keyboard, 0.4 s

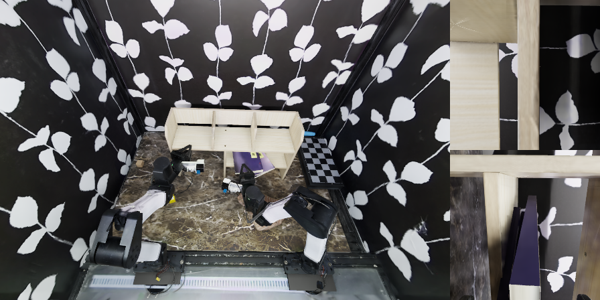R 103 750 476, -13 6 99, -1 -100 6, 71. L -150 649 529, 41 3 91, -1 100 -3, 12. Camera 893, 1 78 63, 100 -2 0

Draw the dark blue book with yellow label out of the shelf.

R> d1 x1 L> x12
